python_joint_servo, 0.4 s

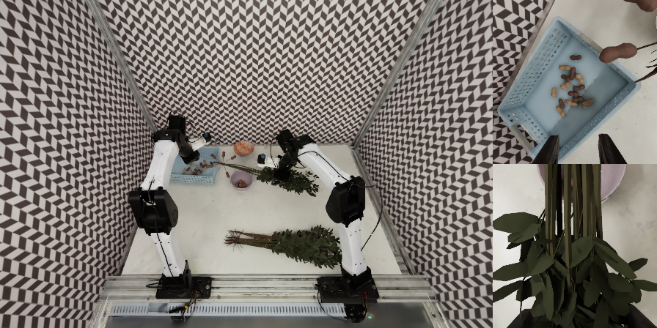R joints 25 127 122 -73 -17 -51, 412 -57 142, 6 35 -94, 98 -20 -2, 72. L joints 1 112 114 -63 6 57, 481 303 218, 47 -9 -88, -75 -56 -34, 34. Camera -115 55 888, 63 2 -78, 0 -100 -2
right.servo_j([0.438, 2.211, 2.137, -1.275, -0.296, -0.898])
right.gripper.move(0.072)
left.servo_j([0.024, 1.957, 1.990, -1.098, 0.109, 0.994])
left.gripper.move(0.034)

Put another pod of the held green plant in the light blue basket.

right.gripper.move(0.068)
left.servo_j([-0.049, 1.852, 1.911, -1.167, 0.139, 1.042])
